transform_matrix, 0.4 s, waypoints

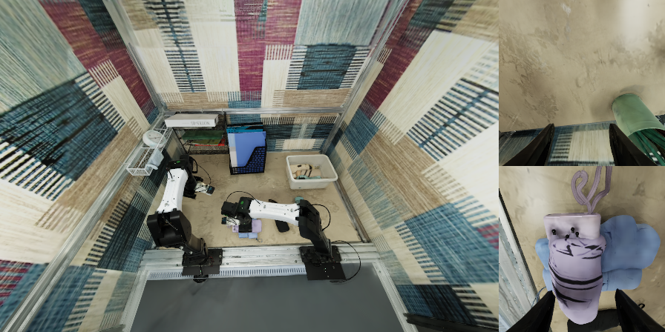R 142 80 86, 9 -1 -100, 100 2 9, 66. L 282 344 185, 6 2 -100, -97 24 -6, 60. Camera -112 59 889, 63 -1 -78, -2 -100 -1
right matrix: -0.021 0.996 0.089 0.142 1.000 0.022 -0.007 0.080 -0.009 0.089 -0.996 0.086; gripper: 0.066
left matrix: -0.235 -0.970 0.062 0.282 -0.971 0.237 0.016 0.344 -0.031 -0.057 -0.998 0.185; gripper: 0.060

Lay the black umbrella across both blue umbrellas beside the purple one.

right matrix: 0.086 0.993 0.083 0.143 0.996 -0.088 0.016 0.060 0.023 0.081 -0.996 0.153
left matrix: -0.237 -0.969 0.063 0.281 -0.971 0.238 0.016 0.344 -0.031 -0.057 -0.998 0.185
